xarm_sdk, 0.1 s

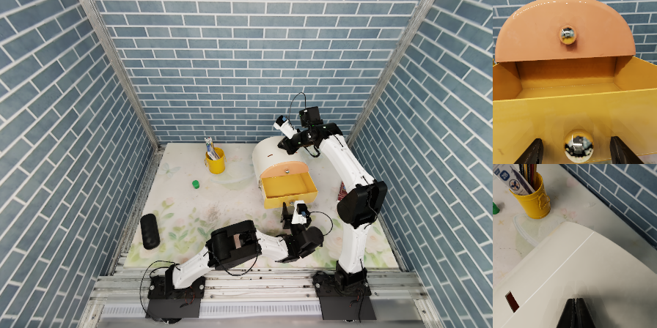R 489 -103 265, 45 53 -72, 76 -65 0, 0. L 270 -140 136, 100 6 -4, 6 -100 -2, 55. Camera -128 59 881, 64 -2 -77, -1 -100 1
right.set_servo_cartesian([488.9, -102.8, 264.6, -179.9, -44.1, 49.2])
right.set_gripper_position(0)
left.set_servo_cartesian([270.1, -140.2, 136.4, -152.7, -87.5, -24.0])
left.set_gripper_position(531)

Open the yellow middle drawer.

right.set_servo_cartesian([484.2, -108.5, 235.7, -177.3, -39.0, 46.7])
left.set_servo_cartesian([243.2, -142.8, 137.7, -155.4, -87.4, -21.4])
left.set_gripper_position(541)
